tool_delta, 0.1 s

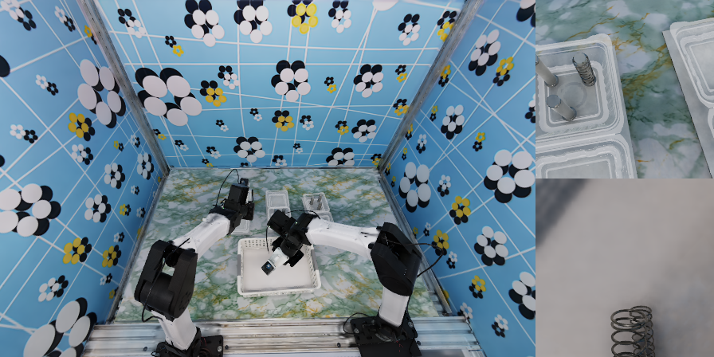R 55 814 317, -25 97 -6, -68 -13 72, 15. L -84 750 511, 13 72 68, 98 -1 -18, 26. Camera 878, 1 75 66, 100 -1 0

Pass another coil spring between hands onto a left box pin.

R509510459487503497485 L515516486487519511501
